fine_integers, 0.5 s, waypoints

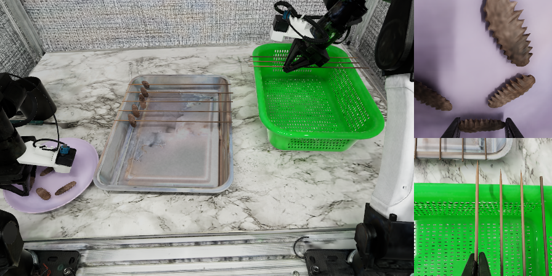R 455 -239 119, 7 54 -84, 100 -6 4, 2. L 173 362 28, -8 12 -99, -98 -17 6, 42. Camera -124 -39 500, 66 2 -75, 0 -100 -2
45469,-23917,11851,-19628,-18632,-6219,168,17251,36200,2800,-23633,19993,2142,4155

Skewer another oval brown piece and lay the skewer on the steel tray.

45302,-23903,12521,-19641,-18602,-6172,0,17554,36244,4032,-23536,19875,1995,4052
